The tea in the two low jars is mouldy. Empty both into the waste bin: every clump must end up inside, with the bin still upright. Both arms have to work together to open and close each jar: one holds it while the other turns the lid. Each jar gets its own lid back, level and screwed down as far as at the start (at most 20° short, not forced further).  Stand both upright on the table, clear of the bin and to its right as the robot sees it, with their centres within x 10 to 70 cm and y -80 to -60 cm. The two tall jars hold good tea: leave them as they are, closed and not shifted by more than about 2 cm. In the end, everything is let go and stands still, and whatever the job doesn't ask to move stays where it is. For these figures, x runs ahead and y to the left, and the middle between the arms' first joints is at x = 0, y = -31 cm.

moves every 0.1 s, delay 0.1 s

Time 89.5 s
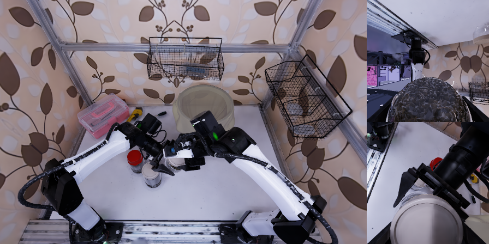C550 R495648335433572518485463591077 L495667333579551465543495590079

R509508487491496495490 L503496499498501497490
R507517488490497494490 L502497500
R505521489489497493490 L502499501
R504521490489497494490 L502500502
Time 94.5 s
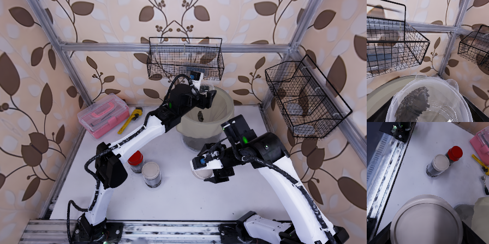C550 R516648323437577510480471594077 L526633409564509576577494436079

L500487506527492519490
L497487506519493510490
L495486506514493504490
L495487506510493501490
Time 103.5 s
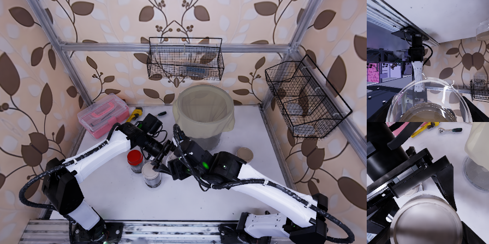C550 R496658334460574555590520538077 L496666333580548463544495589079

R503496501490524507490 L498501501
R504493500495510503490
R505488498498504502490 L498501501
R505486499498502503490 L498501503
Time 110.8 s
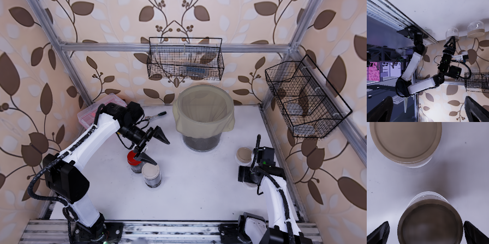C550 R578706337509593535598498481092 L480656341580548463544495590092

R497502496
R498502496
R498502496
R498502496
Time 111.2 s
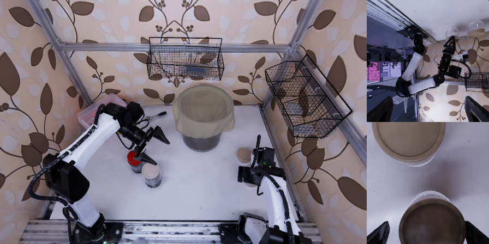C550 R578706337508593535598499481092 L480656341580548463544495590092

R499501497
R499501498
hold
hold
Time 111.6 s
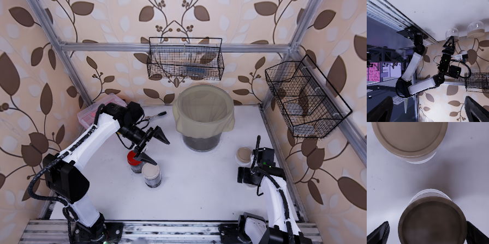C550 R577706336507594534598499481092 L480656341580548463544495590092

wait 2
R501499499
R502498498
R503492494499500500500
R503487491
R502476488498500500500
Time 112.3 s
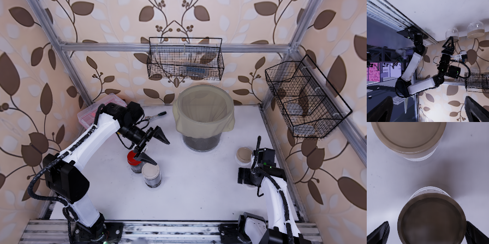C550 R577706334507594532598500481092 L480656341580548463544495590092

R501463489
R500455490
R500454489502499500500
R499464489
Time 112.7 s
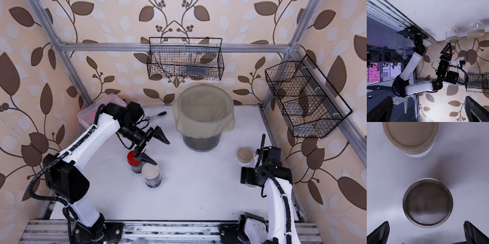C550 R577695331507594534598499481092 L480656341580548463544495589092

R500472492500500500500
R499484495
R500490498
R501493501
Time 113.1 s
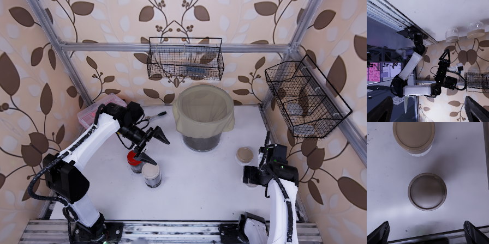C550 R577690329506594533598500481092 L480656341580548463544495589092

R501492503
R502492504503499498500
R502493504503499498500
R502495503
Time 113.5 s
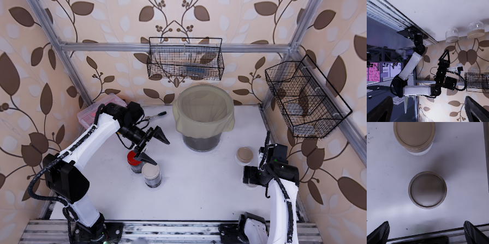C550 R577688329507594533598500481092 L480656341580548463544495589092

R501497503
R501498502
R501499501
hold
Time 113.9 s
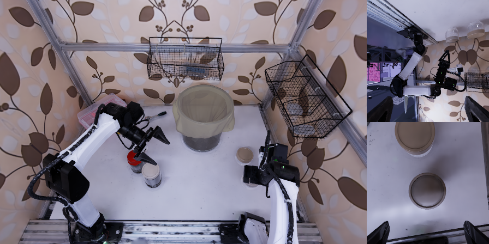C550 R577688329507594534598500481092 L480656341580548463544495589092

hold
hold
hold
hold
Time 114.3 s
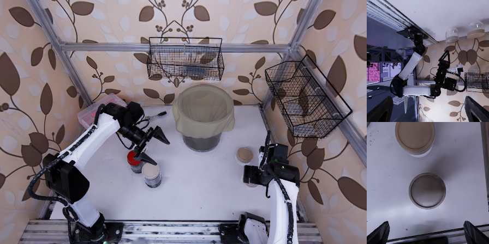C550 R577688329507594534598500481092 L480656341580548463544495589092

hold
hold
hold
hold
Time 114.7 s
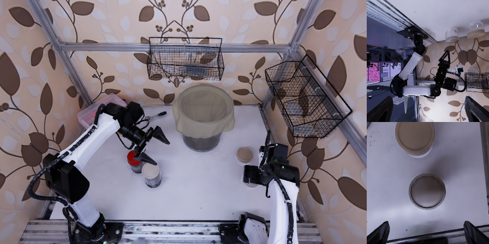C550 R577687329507594535598500481092 L480656341580548463544495589092

hold
hold
hold
hold
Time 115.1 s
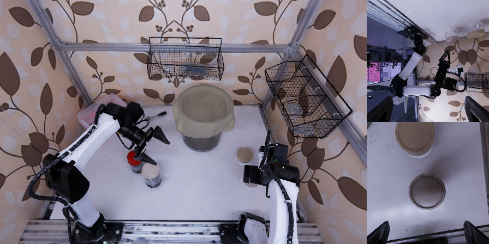C550 R577687329507593535598500481092 L480656341580548463544495589092

done
